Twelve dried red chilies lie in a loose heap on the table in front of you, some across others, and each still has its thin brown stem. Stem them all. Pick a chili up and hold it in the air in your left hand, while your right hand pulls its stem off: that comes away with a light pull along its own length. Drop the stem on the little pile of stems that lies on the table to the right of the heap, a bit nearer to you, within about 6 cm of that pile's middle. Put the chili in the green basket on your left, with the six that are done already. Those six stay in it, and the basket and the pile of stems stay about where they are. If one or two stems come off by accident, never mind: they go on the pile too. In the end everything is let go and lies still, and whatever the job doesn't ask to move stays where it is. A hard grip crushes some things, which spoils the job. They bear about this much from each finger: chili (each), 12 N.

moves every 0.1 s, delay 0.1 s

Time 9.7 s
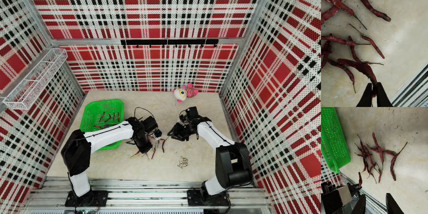C550 R512691356431571512570570487027 L479701340517598494559485420006

R459492501506501510500 L504478538478469475500
R454492501506502512500 L507484540476470474500
R452490504507503513500 L508486542476470474500
R457489507508504512500 L510484540479472474500
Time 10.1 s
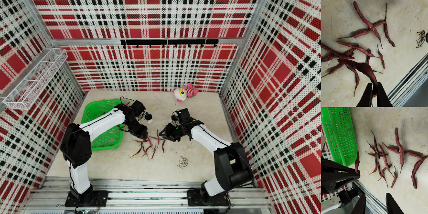C550 R498689355425565513564576492027 L477695356542590486575457449006

R462489508507504511500 L511481538482474475500
R472492509506504509500 L511481528486479479500
R479497508504504507500 L511483523489484483500
R489504506502504504500 L509487513493490488500
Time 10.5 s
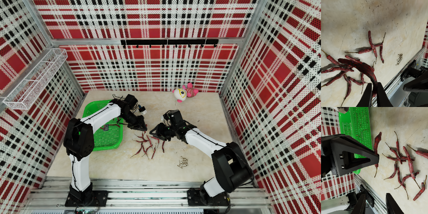C550 R486684356419555519556583498027 L478693368562577486574436479006

R496508504500503502500 L508490508496495491500
R500510503 L505492503498497494500
R501510502 L503493502499499495500
R502511501 L502495502499499496500
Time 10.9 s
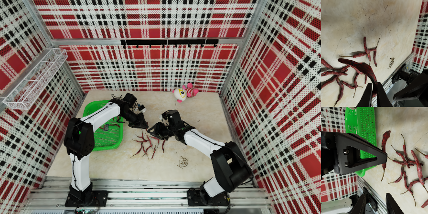C550 R483683357417551521553585499027 L480691370568572487571431486006

R502512500 L501495501499499497500
R502510500 L501496502
R502506500 L500497501
L500498500
